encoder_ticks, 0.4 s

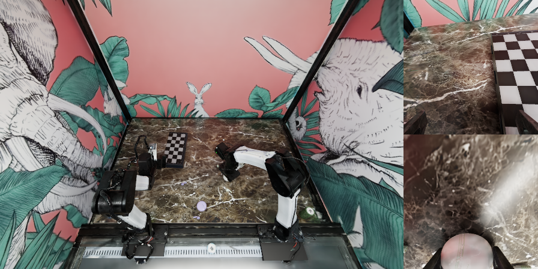R joints 36 113 73 -51 -1 92, 277 -94 17, -1 0 -100, -83 -56 1, 49. L joints 3 91 21 43 -1 7, 382 318 76, 89 4 -45, -1 -99 -12, 93. Camera -121 62 880, 63 -1 -77, -1 -100 1
2462,3334,2879,1472,2040,3100,49,2077,3085,2291,2542,2036,2130,93

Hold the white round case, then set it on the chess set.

2464,3334,2879,1473,2041,3102,70,2077,3085,2291,2542,2036,2130,93
